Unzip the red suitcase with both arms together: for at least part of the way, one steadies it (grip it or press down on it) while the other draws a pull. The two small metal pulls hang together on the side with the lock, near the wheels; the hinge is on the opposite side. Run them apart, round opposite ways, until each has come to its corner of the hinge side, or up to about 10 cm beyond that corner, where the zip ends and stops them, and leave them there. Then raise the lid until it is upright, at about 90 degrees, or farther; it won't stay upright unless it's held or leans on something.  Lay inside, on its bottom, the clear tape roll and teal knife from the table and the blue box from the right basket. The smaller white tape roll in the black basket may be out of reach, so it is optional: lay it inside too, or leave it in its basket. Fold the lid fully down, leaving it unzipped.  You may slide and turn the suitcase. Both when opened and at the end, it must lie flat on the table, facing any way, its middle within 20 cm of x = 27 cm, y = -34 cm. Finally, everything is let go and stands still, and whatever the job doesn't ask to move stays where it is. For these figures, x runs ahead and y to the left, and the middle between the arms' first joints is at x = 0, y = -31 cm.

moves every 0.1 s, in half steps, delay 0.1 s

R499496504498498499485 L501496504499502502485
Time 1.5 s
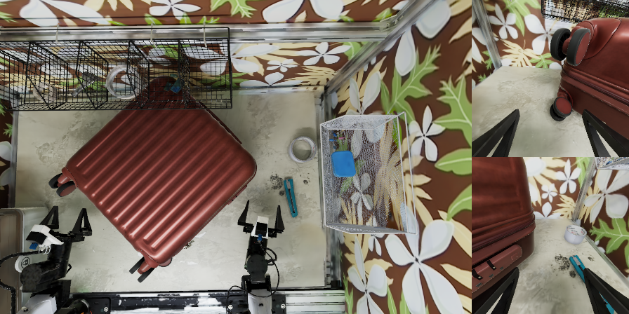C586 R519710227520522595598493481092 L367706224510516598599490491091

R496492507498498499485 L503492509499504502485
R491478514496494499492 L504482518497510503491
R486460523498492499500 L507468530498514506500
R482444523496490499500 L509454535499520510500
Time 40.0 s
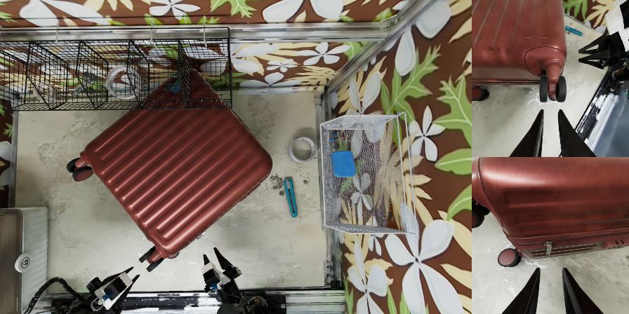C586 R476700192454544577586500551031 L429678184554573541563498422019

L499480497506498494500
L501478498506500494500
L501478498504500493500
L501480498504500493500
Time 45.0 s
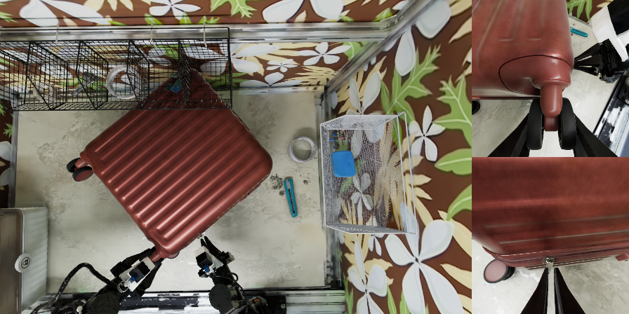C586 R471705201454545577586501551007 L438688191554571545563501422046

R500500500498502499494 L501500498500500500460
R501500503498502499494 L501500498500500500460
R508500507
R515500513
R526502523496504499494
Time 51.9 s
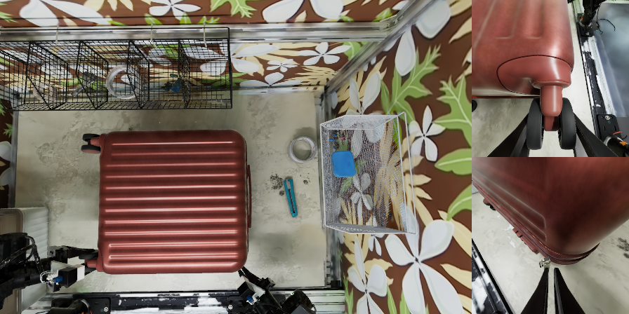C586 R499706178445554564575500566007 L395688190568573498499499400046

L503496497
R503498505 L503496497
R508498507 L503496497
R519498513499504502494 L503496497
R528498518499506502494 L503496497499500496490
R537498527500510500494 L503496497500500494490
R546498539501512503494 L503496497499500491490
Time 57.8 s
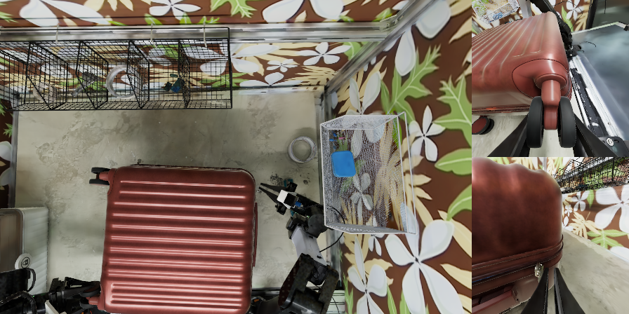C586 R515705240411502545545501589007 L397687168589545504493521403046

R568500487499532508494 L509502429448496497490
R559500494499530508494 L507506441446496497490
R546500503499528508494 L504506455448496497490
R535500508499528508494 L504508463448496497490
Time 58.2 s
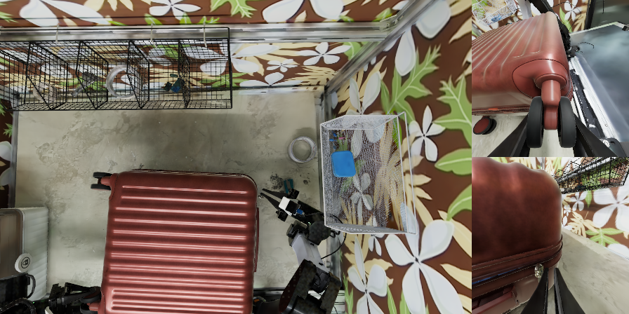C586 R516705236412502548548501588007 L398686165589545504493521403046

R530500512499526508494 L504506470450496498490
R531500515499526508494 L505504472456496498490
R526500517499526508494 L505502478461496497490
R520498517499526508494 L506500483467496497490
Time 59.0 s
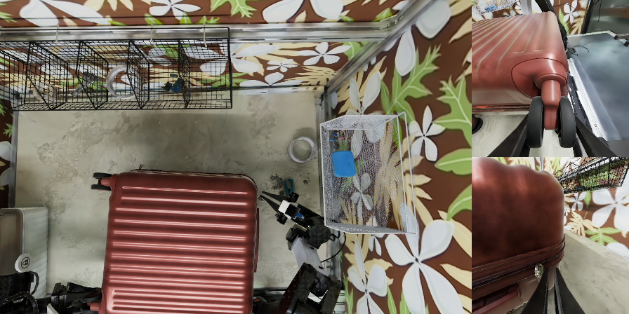C586 R516705235413501550550501587007 L398687164589546498493509401046

R511498523497524508494 L505498497480496497490
R511500525497524508494 L505498497480496497490
R511498525497524508494 L505500497482496498490
R511498525497524508494 L505500497482496496490
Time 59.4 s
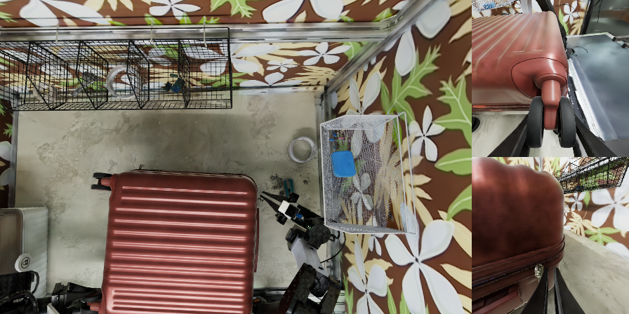C586 R516705234414501551551501586007 L398687163589546497493507401046

R513498525497524508494 L505498497482496496490
R513498523498522506494 L505498497482496496490
R511498523498520506494 L505498497484496497490
R511498523498518506494 L505498497486496497490
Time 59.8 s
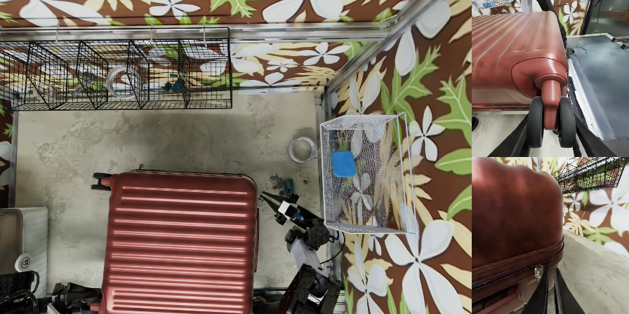C586 R516705235415501553553501585007 L398687163589546496493506400046

R511498523498516506494 L504498499487496496490
R512498521498514506494 L504498499487496496490
R511498518499512504494 L504498499489496496490
R512498515499510504494 L503498499489496496490
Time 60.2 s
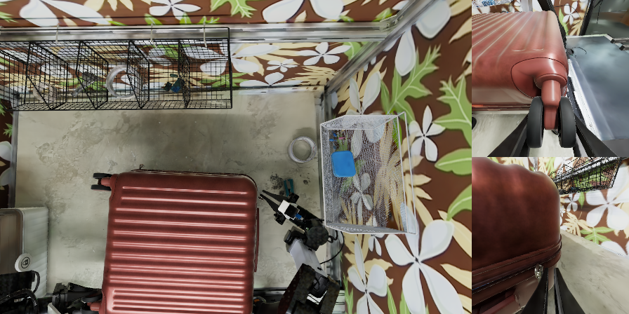C586 R516705236417500556556502583007 L398687163588546496493504400046

R511500510499506504494 L502498501493496496490
R510500508 L502498501495496496490
R510500508 L502498501495496496490
R511500506 L502498501495496496490
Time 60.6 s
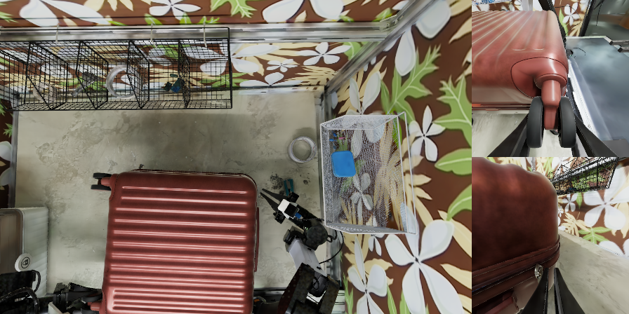C586 R516704237418500558557502582007 L398687163588546495493502400046

R509500505 L502498501495498496490
R509500505
R507500504
R505500504 L503496499
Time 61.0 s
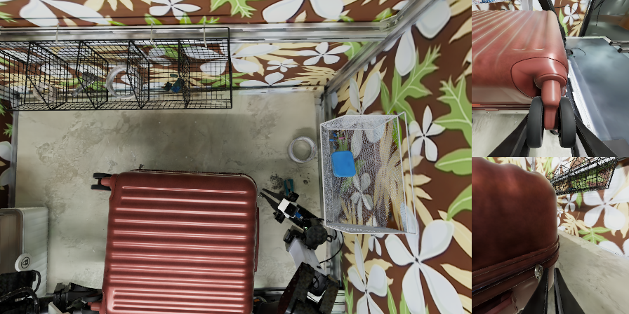C586 R516704237418500558558502582007 L398687163588546495493501400046

L503496499
L503496499
L503496499
R502500507 L503496499
R502500513 L503496499
R497500528 L503496499
R493500540499500502494
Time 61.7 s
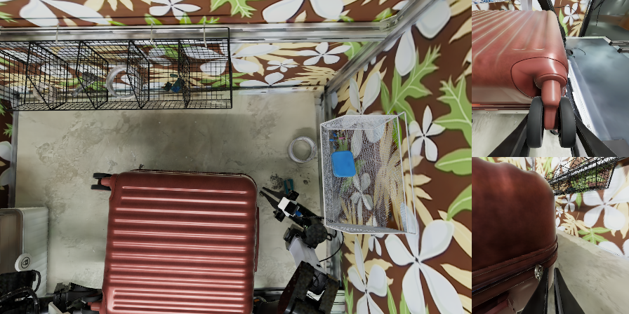C586 R516704239418499557557502582007 L398687163588546495493501400046

R486500548499496504494
R482500553499494504494
R472500552499490502494
R467500548499488502494
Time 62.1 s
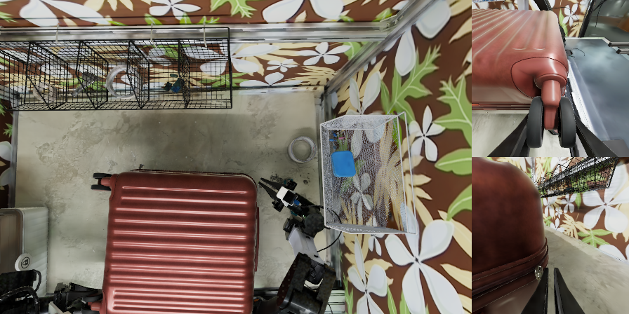C586 R514704246416498555555502584007 L398688163589546494494499400046

R463502540497488501494
R464502532497488501494
R469502523497490501494
R479502514497492501494
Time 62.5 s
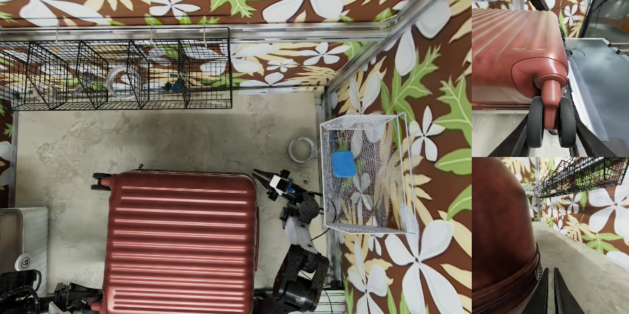C586 R509704252413498549549502587007 L398688163589546494494499400046

R482502511497494501494
R482502509497494501495
R480502508497494501494
R478502508497492501494
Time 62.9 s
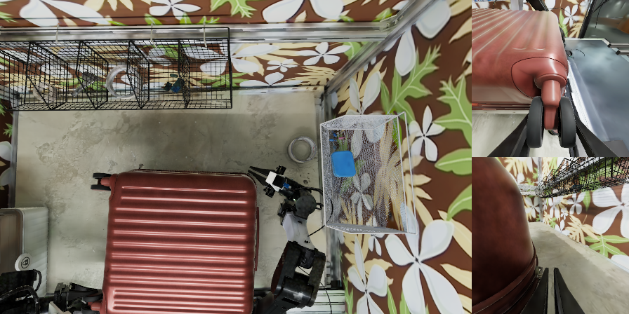C586 R506704254411498546546502589007 L399688163589546494494498400046

R478502508497492501495
R478502508498492499495
R484502505498494499495
R489502503
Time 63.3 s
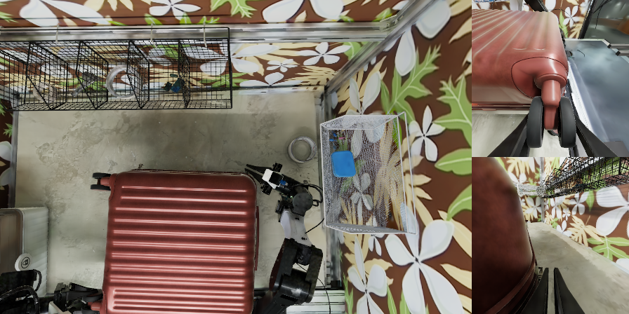C586 R504704256410498544544502590007 L399687163589545494494498400046

R492504499
R492502499
R492502499
R492502499
R494502500
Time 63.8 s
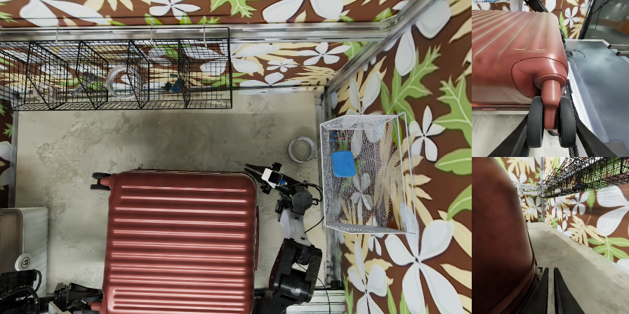C586 R503704256410498544544502590007 L399687163589545494494498400046

R494502498
R497502497
hold
hold
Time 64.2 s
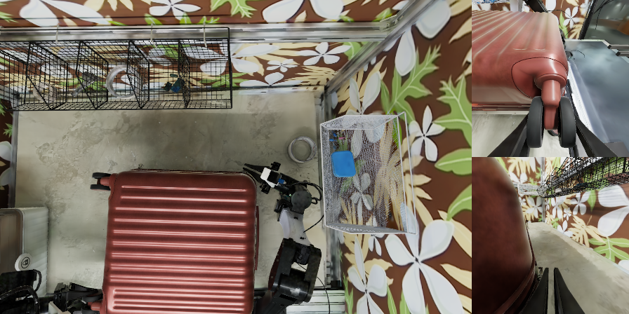C586 R503704256410498543543502590007 L399687163589545494494499400046

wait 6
R501502498500500500515
R500502500500500500515
R505502497500502500511
R504498487508500496500
R512500483510504495500
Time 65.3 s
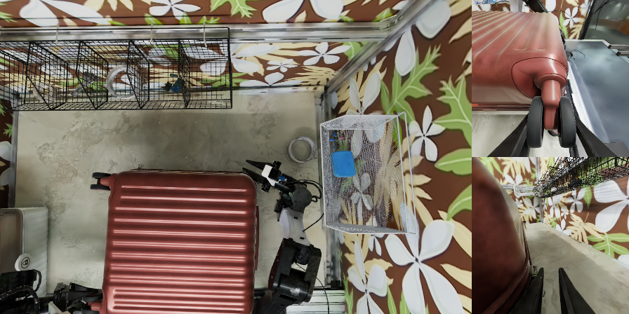C586 R503706258411498546545508589021 L399687163589545494494499400046

R518500478510508495500
R528492484515510492500
R537482489520512490500
R547474509523512489500
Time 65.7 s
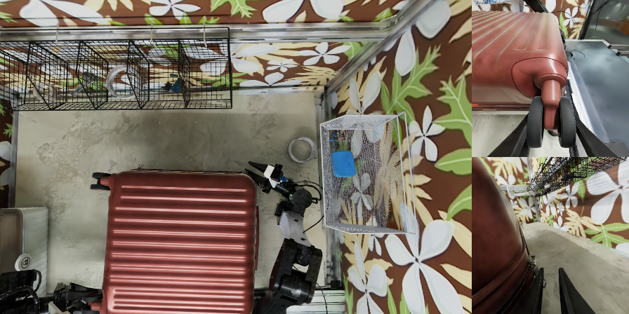C586 R505709257414499551550514585021 L399687163589545494494499400046

R558470528523514489500
R571474521521518488500
R588480515518524489500
R600486497518530489500
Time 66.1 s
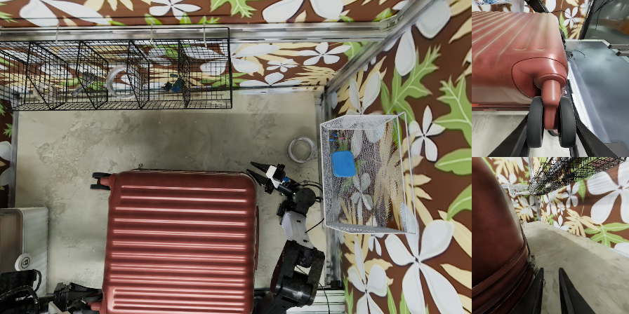C586 R507709256413500549549513586021 L399687163589545495494499400046

R601490489516534489500
R599494487514538490500
R585494497514534490500
R578496499514532490500
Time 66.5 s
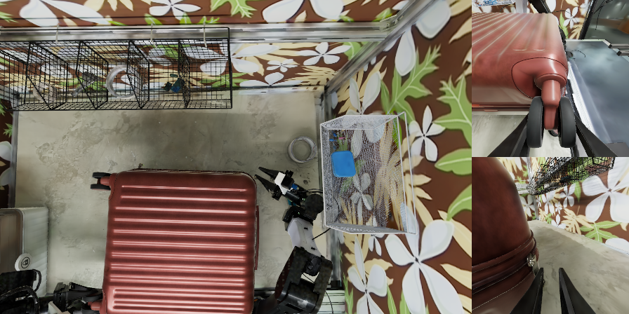C586 R514709252415501553553512584021 L399687163589544495494500400046

R578496499512532489500
R577496496511532491500
R540488482515512488500
R504480476519496487500
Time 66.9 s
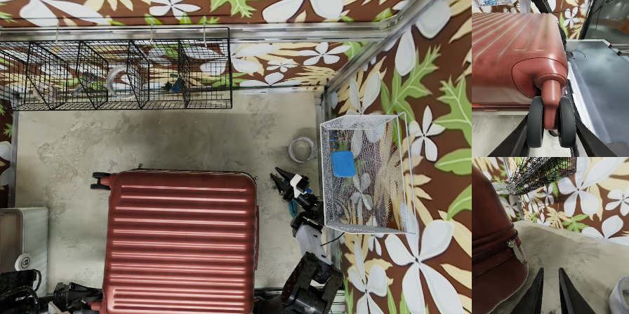C586 R527712253428504569569516571021 L399687163589544495494500400046

R492476472521490486500
R496476469521490486500
R494474466522490484500
R497468472525490483500
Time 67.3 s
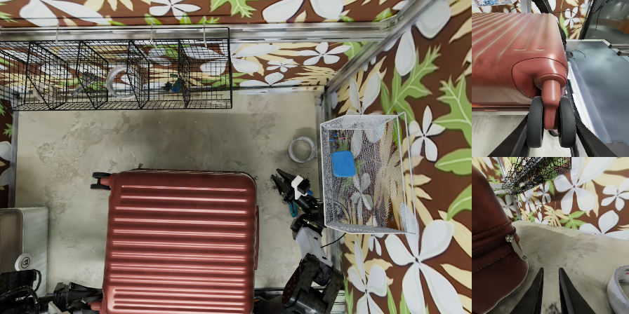C586 R528714251430505571570518569021 L399687163589544495494500400046

R495466477525488483500
R489470482524486485500
R487472481521486486500
R487472481521486486500
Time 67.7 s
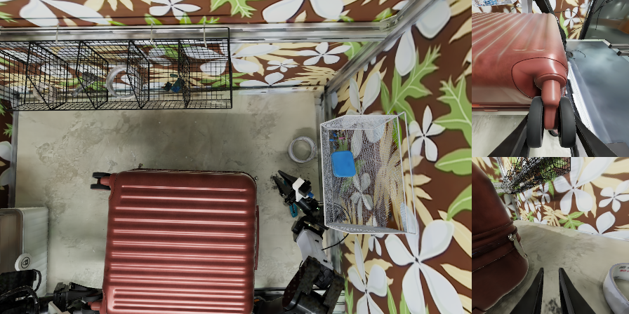C586 R529713250431505572572516568021 L399687163589544495494500400046

R487472481521486486500
R489474482521488488500
R491480484518488491500
R491486489513492494500
